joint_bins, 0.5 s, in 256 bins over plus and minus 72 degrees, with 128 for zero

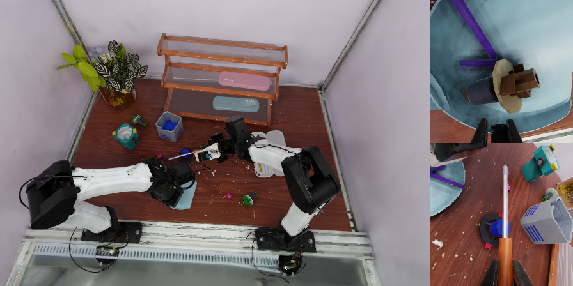R joints 34 98 52 0 -38 -79, 295 8 97, 13 81 -57, 75 29 60, 12. L joints -59 82 46 -53 -3 -36, 118 118 40, 5 2 -100, -39 -92 -4, 15. Camera -135 -40 883, 51 0 -86, 4 -100 2

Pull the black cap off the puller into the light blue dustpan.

128 128 128 128 128 128 0 128 130 126 130 127 129 75
